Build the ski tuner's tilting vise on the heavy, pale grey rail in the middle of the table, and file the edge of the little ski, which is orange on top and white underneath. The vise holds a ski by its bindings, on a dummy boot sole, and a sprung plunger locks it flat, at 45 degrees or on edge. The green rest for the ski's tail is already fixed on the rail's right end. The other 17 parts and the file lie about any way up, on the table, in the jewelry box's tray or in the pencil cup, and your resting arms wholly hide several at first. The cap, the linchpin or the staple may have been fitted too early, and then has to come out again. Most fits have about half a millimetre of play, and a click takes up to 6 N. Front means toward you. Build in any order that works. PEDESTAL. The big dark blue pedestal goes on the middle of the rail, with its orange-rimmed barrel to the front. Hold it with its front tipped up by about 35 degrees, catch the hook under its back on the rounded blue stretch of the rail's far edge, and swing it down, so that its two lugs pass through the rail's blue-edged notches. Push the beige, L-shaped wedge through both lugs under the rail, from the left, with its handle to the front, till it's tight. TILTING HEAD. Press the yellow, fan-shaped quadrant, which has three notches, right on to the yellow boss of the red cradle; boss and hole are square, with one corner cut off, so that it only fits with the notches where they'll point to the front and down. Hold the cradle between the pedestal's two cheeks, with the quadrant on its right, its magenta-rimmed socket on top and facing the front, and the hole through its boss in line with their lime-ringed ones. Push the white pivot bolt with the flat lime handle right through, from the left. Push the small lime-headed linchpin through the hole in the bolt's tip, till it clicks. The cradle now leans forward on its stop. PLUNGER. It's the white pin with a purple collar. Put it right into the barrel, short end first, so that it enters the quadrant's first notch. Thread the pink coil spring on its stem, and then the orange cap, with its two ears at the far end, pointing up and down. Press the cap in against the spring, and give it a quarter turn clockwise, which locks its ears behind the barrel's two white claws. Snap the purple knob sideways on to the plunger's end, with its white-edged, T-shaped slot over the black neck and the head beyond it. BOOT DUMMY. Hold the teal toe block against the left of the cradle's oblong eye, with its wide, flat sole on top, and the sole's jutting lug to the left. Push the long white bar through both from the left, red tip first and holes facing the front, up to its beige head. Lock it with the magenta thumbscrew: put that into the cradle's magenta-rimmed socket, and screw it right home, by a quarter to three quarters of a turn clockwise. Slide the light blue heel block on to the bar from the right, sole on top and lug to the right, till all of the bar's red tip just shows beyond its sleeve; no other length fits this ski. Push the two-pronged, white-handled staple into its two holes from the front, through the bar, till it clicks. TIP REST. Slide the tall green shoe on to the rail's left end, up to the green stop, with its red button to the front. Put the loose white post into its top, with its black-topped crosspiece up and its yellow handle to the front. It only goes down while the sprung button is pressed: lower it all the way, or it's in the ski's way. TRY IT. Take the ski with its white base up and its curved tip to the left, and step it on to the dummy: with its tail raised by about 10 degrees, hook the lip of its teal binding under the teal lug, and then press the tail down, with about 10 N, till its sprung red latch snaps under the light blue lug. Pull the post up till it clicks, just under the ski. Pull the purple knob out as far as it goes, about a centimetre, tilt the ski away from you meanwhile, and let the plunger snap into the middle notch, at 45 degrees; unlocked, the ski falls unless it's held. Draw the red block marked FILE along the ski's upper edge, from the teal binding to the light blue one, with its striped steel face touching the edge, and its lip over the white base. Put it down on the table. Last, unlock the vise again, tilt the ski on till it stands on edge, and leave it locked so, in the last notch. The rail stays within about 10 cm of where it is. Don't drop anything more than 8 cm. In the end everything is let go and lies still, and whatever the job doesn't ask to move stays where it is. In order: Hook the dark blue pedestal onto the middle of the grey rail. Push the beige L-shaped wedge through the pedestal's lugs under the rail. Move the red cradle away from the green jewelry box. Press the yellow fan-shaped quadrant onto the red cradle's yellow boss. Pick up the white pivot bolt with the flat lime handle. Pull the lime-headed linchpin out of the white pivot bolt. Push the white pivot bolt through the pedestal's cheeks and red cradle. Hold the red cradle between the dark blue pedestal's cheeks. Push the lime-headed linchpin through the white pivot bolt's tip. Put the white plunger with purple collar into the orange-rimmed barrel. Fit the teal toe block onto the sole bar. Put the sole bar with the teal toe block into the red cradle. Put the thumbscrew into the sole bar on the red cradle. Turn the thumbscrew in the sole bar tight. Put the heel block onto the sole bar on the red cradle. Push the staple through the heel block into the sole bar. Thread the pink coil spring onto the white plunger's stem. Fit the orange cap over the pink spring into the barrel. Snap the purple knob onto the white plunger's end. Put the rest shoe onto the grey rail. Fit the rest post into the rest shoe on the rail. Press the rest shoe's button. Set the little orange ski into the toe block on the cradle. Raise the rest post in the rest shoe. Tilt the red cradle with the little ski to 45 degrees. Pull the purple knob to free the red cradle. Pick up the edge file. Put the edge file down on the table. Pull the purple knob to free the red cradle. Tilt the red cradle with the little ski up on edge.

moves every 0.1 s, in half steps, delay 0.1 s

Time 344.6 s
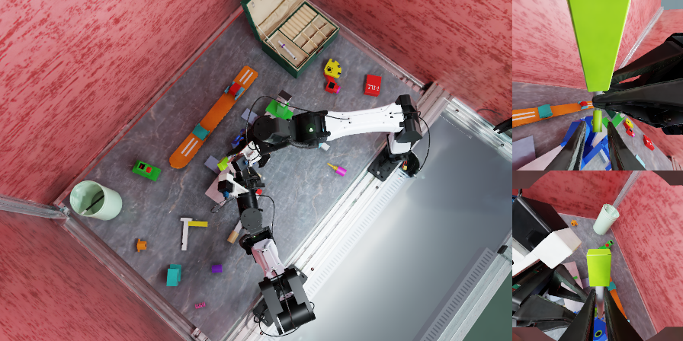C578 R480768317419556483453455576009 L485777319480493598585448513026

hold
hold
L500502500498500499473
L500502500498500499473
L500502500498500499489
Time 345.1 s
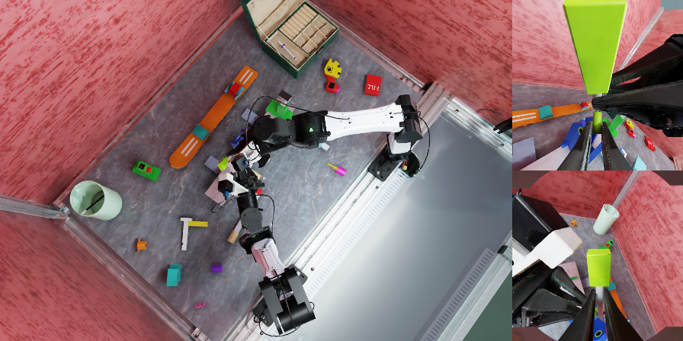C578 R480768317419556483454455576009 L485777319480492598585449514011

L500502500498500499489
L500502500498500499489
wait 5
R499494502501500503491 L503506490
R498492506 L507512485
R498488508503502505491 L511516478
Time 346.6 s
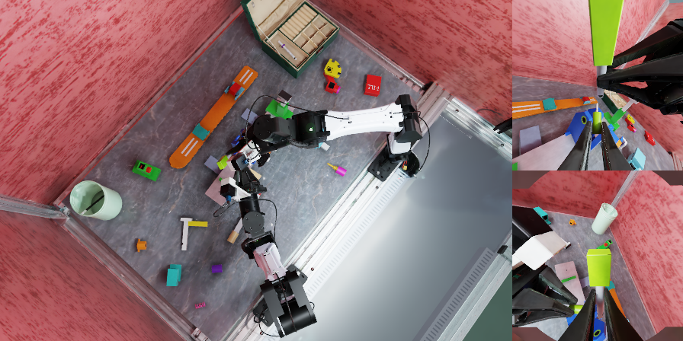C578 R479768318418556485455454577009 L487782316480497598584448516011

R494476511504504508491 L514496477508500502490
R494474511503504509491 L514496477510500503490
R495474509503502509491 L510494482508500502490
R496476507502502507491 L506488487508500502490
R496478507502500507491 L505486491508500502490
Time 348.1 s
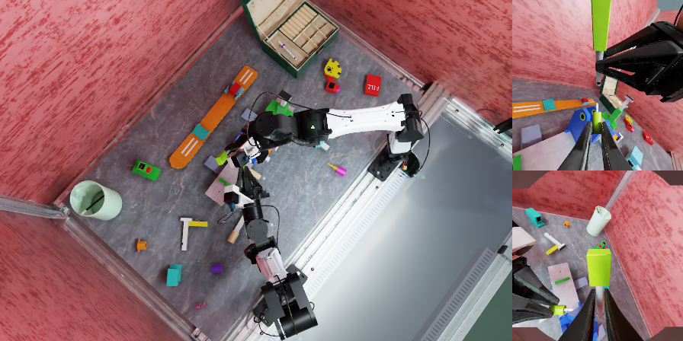C578 R478764320415552487458450576010 L489781312480492598585449513011

L501506503
L499506502
L499506502
hold
hold
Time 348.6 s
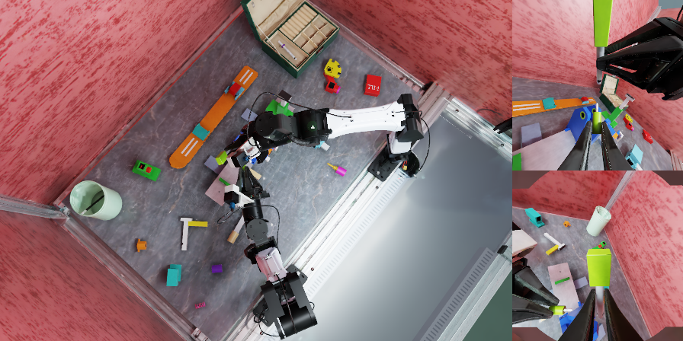C578 R478764320415552487458450576010 L489782313480492598585449513011

hold
L510516476489492501490
L520532452479486501490
R500504500 L521534442476482503490
R500504500 L517542440471478505490
R500504500 L512564443462472507490
R500504500 L507572452461474504490
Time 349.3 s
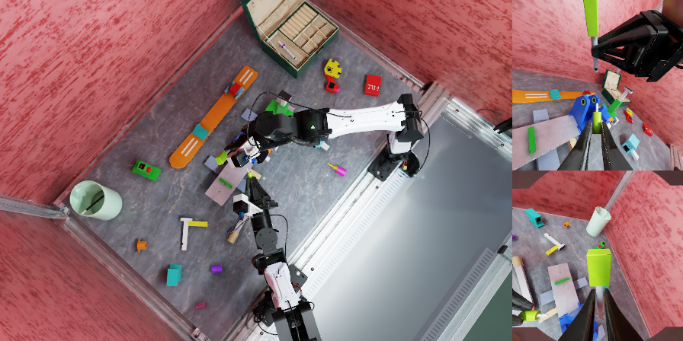C578 R478764320415552487458450576010 L496785303475501597584451522011

L510580457456470505490
R500504500 L513588460452466506490
L528592471447466508490
L526588479446460510490
L521572500452456512490
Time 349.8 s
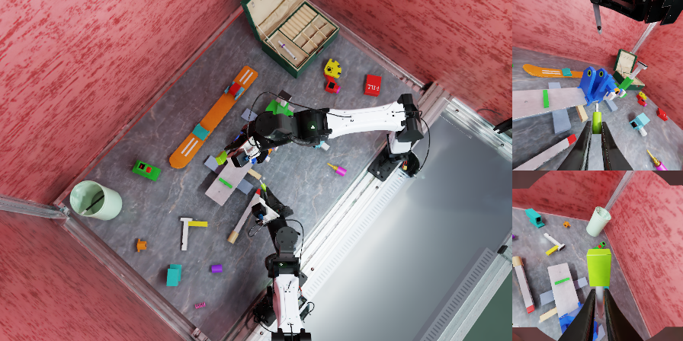C578 R478764320415552487458450576010 L507799299467526591583462540011

L519550521462456513490
L512534523473458512490
L512522527480462510490
L518512535484466510490
L526518542482470511490
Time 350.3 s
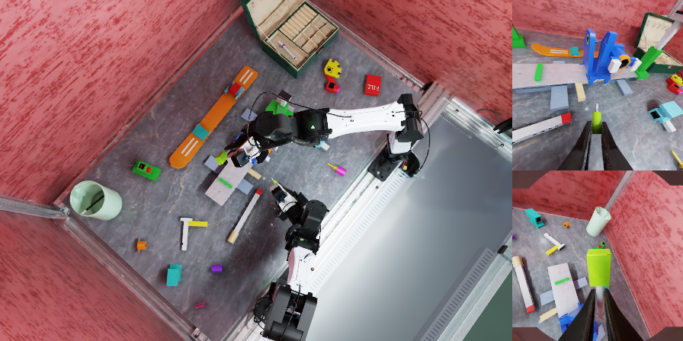C578 R478764320415552487458450576010 L516809307452543576577479560011

L530524543479472512490
L528528543479474512490
L526526542479474512490
L522530536479478512490
L516528528481480513490
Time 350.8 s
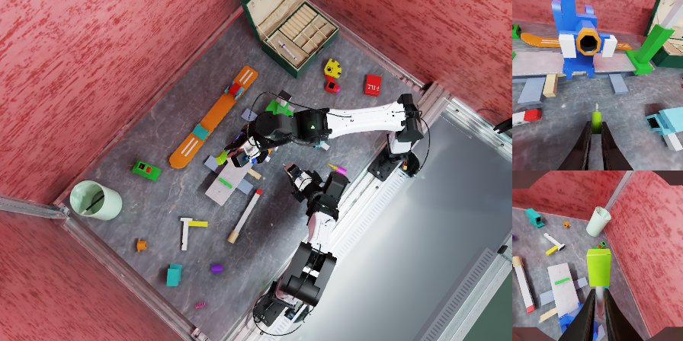C578 R478764320415552487458450576010 L527816321444551565570487570011

L508526515483484513490
L503520509485486514490
L502514507487488515490
L500510506489488515490
L494502498491490514490
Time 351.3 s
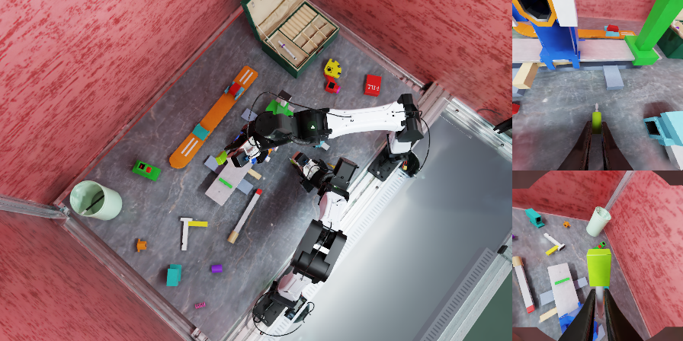C578 R478764320415552487458450576010 L531822326440556558566493575011

L490504491493492515490
L487504487496494513490
L488508492498496514490
L487510494498496514490
L489512494498496512490
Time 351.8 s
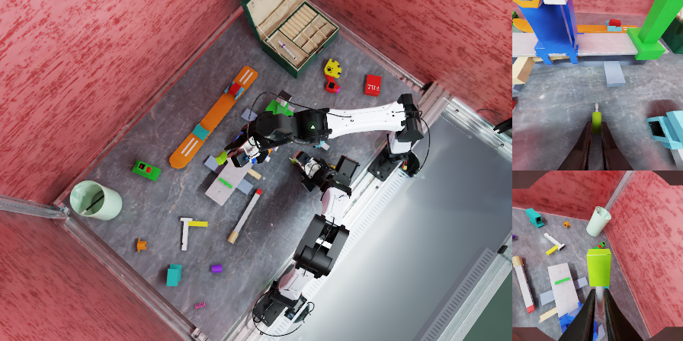C578 R478764320415552487458450576010 L531825326439556556565495576011

L487510494498496512490
L487504494498496512490
L488500492500496513490
L488498492500496513490
L488498492498496512490
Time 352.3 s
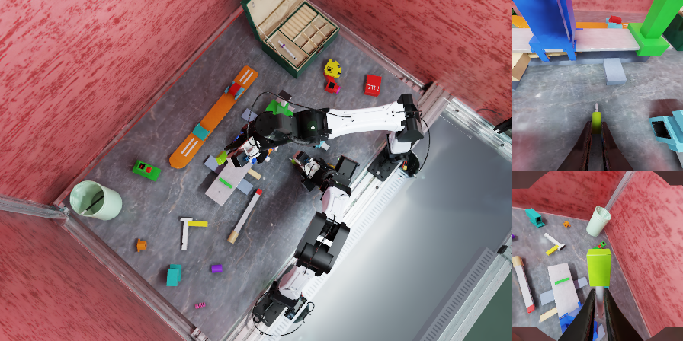C578 R478764320415552487458450576010 L532826327439556556565495576011

L487498489498496512490
L487498489498496512490
L489498490496498511490
L490500491497498510490
L494502492496498507490
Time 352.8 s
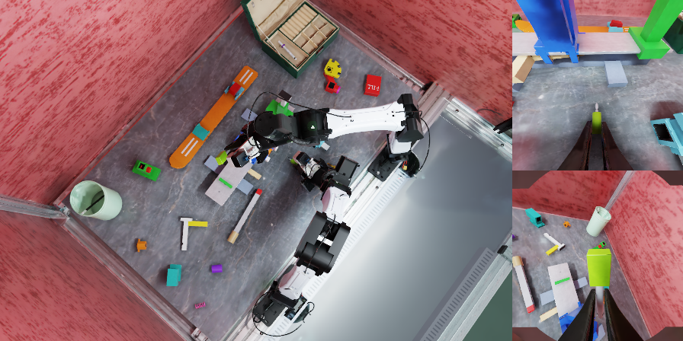C578 R478764320415552487458450576010 L531826326436553555564497577011

L496502494
hold
hold
L501496504
L503496505
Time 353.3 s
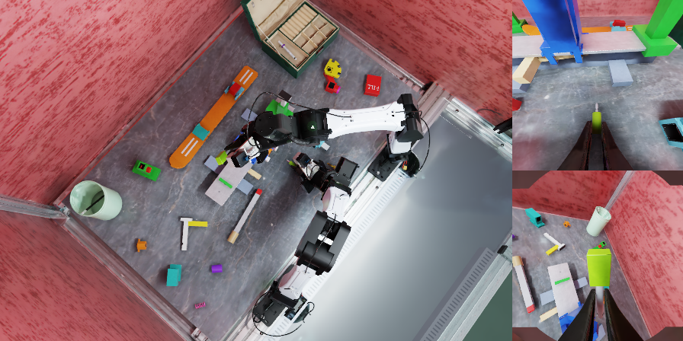C578 R478764320415552487458450576010 L530826325434553554564501577011

L503496505
L503496505
L503496505
L503498505
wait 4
L500506500
L500512500
L500518500
L500522500
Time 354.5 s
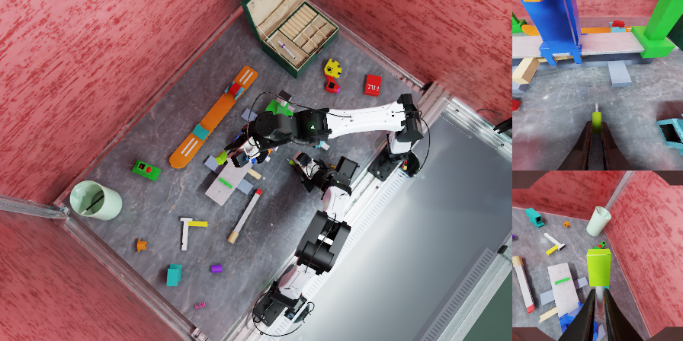C578 R478764320415552487458450576010 L530827326434553554564500577011

L500518500
L500512500
L499508497
L499508497
L499508497
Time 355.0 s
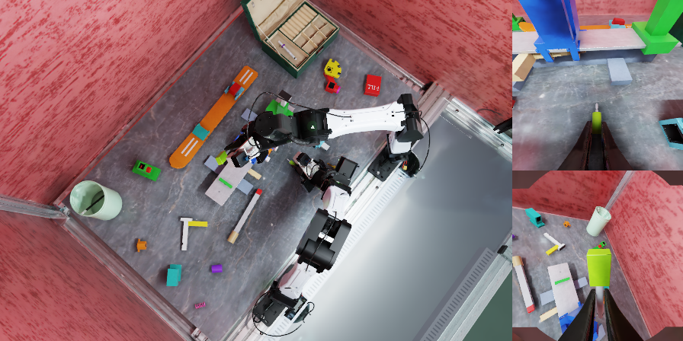C578 R478764320415552487458450576010 L530828326435553554564500577011

L499508497
L497508495
L497508495
L497506495
hold
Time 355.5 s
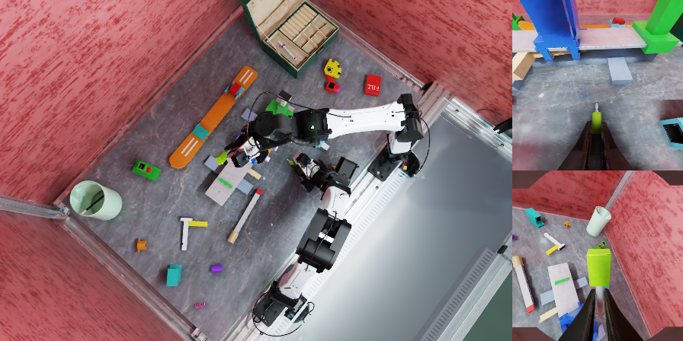C578 R478764320415552487458450576010 L530829326435553554564500577011

hold
hold
L498500499500500500518
L494498500500498500518
L494498500500498500514
hold
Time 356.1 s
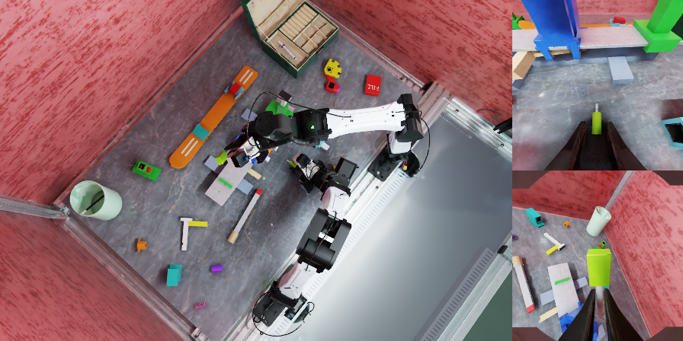C578 R478764320415552487458450576010 L530829325435553554564500577027

L496498501
L496498501
L496498501
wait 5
R506514483496496494491 L518480483501502498500
R511526466493490489491 L536462466
R510524468495492490491 L520438456505506497500
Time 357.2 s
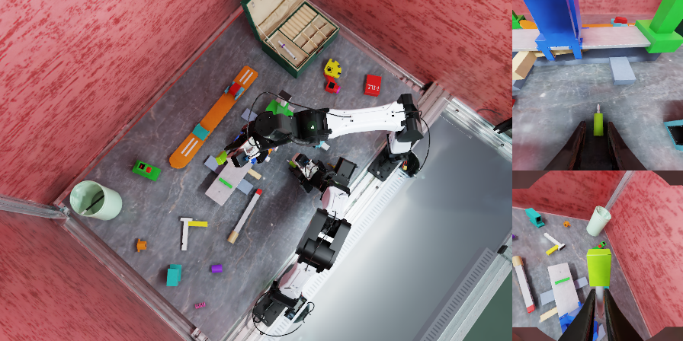C578 R479765320416553487458451577010 L530829324434554553563501578027

R508522475497492491491 L503414453512508495500
R507516477497494495491 L483414463514504494500
R505510478497494497491 L470416469514506494500
R504506480497494497491 L466424470512508495500
R504506480497494497491 L460424462512512495500
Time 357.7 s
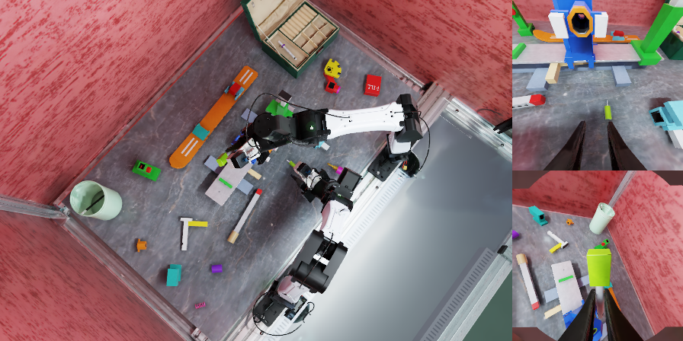C578 R479767319418555486456453577010 L528816315438552558566495575027

R504506482 L462418469515514492500
R502504488 L464416474516516490500
R501504496 L466420476515518492500
L481446488510516495500
L482448486510516495500
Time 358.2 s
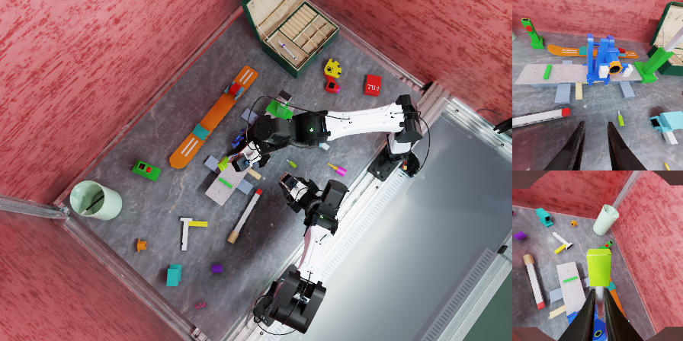C578 R480767317419556483453455576010 L518801307443549566569485571027

L478446484511518493500
L464432474515518492500
L480440485514516494500
L482442490514518494500
L478446489513522494500
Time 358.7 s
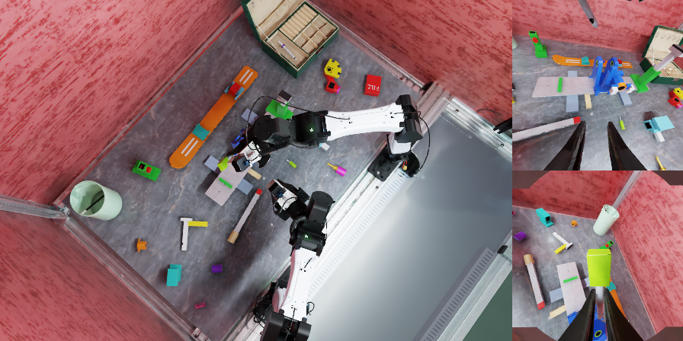C578 R480767317419556483453455576010 L511791302449547572572479566027

L462436479515522492500
L481442488514520494500
L484446491514524496500
L480454491512526495500
L465438485516528495500
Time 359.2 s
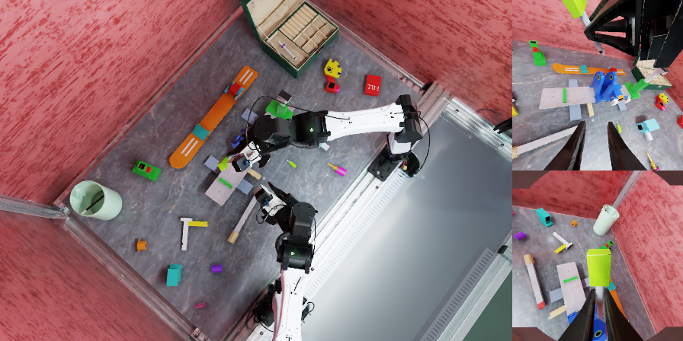C578 R480767317419556483453455576010 L501782298455544577574470560027

L466424489523532493500
L472424497523538493500
L477420505525542493500
L481408515531546495500
L487400521537548497500
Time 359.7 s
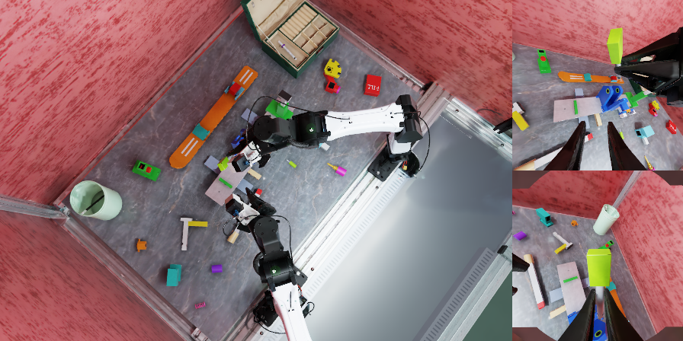C578 R480767317419556483453455576010 L486774293462540584574458553027

L494404525538548500500
L510412526534542505500
L512418527531538508500
L507420523530534510500
L496412518532528512500
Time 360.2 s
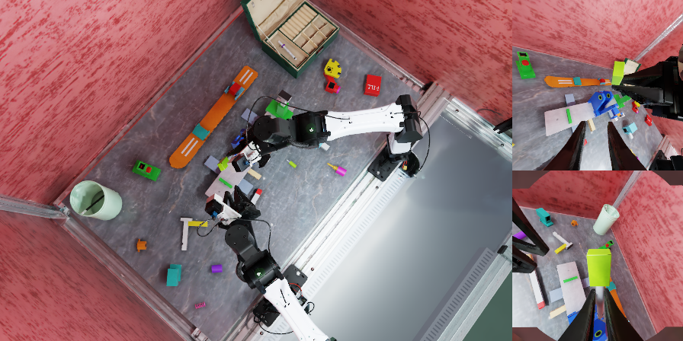C578 R480767317419556483453455576010 L480769295478534591575446538027

L497416516531524514500
L503422516529524516500
L506426514527522515500
L502426513525520514500
L503428511525518514500
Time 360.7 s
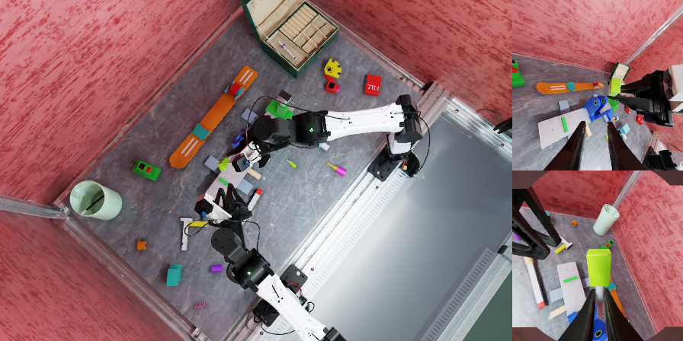C578 R480767317419556483453455576010 L477765296485528595576442529027

L501428511523516514500
L505434510520514515500
L508438509520512515500
L511442506518512514500
L511446506517510514500
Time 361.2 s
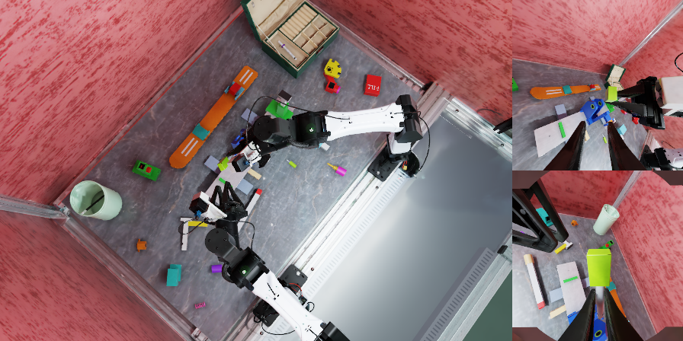C578 R480767317419556483453455576010 L475762297488524596577441524027

L511450506516508516500
L511450506516508516500
L509454505515508513500
L508462502511506510500
L506476500506504506500
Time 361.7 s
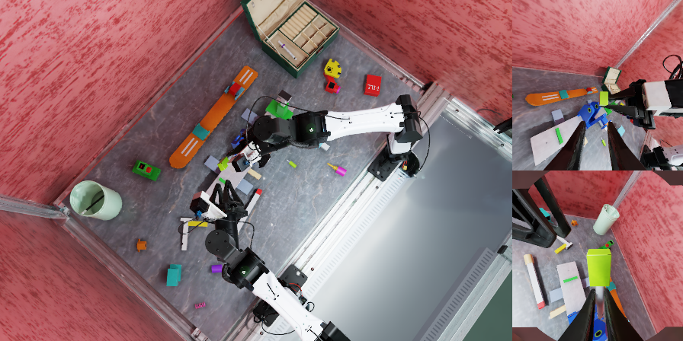C578 R480767317419556483453455576010 L476758298490518598581444518027

L504490499
hold
hold
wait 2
L500508519498498499506
L502512534496498499506
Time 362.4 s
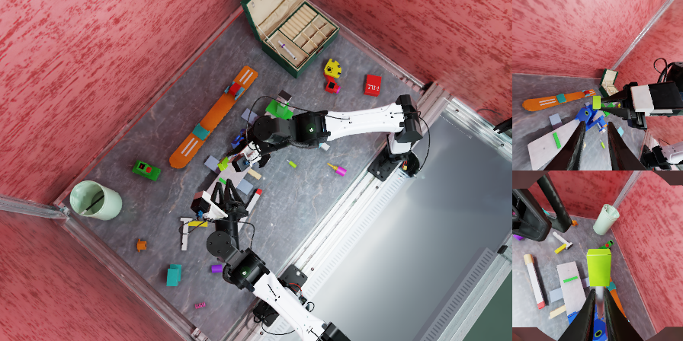C578 R480767317419556483453455576010 L477756298491516598582445517029

L499514544494498498500
L490516539495496496500
L484514531496494499500
L485512527498494499500
L488510525
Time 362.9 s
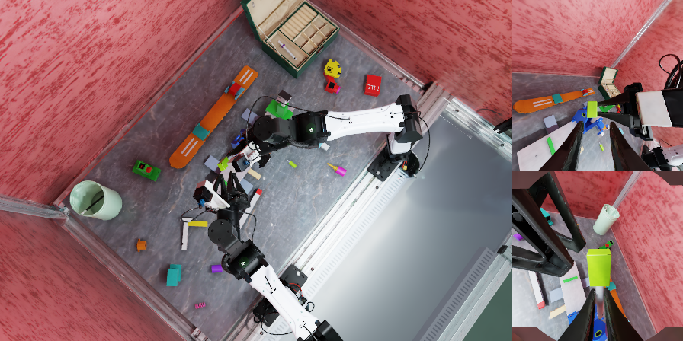C578 R480767317419556483453455576010 L478758305493518598582445516032

L488508519
L488508517
L489506520
L491508522
L489510522
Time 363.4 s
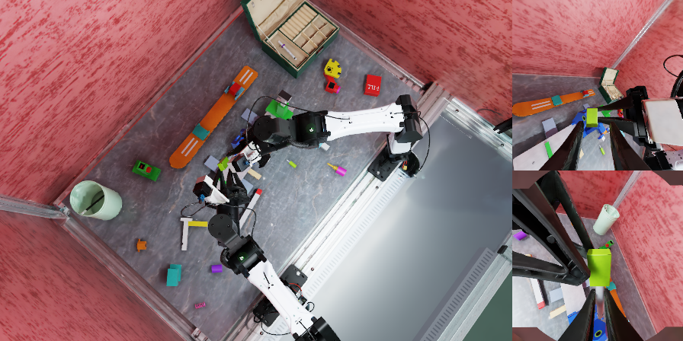C578 R480767317419556483453455576010 L478758308493518598582445516032

L489510515
L490508511
L491506508
L492506506
L492508506
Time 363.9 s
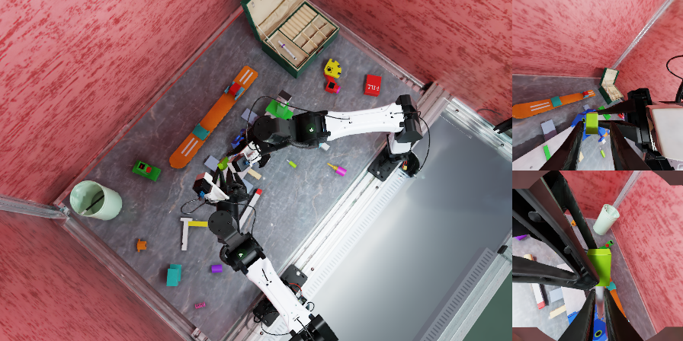C578 R480767317419556483453455576010 L477758309492518598582445516032

L492508506
L494508506
L497504503
hold
hold
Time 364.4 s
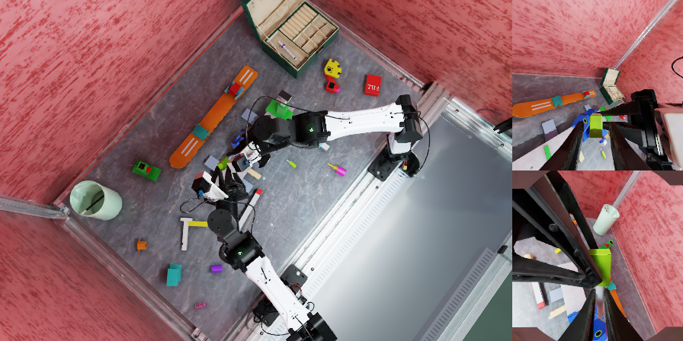C578 R480767317419556483453455576010 L476759310491519598581445518032

hold
L500500500500500500467
L500500500500500500467
L500500500500500500487
L500500500500500500487
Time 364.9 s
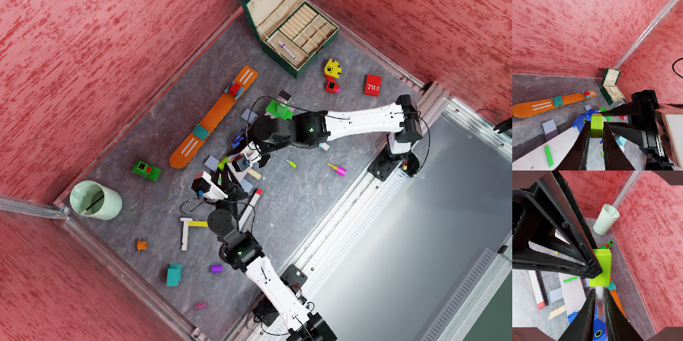C578 R480767317419556483453455576010 L476759310491519598581445519013

L502500501500500500487
hold
hold
hold
hold
R499498504500500500516
R499498508500502500516
R500498506500502500513
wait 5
R527482509500500500540
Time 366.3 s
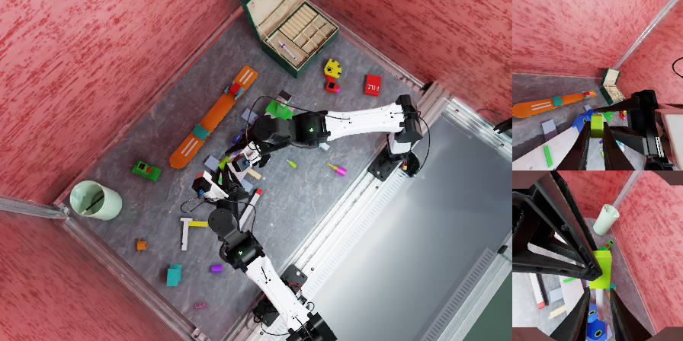C578 R480767317419556483453455576024 L477759310491519598581445519013

R551466517500500500540
R573462534508504496529
R584450546514506496509
R571458542516504497504
R569480547518504489500
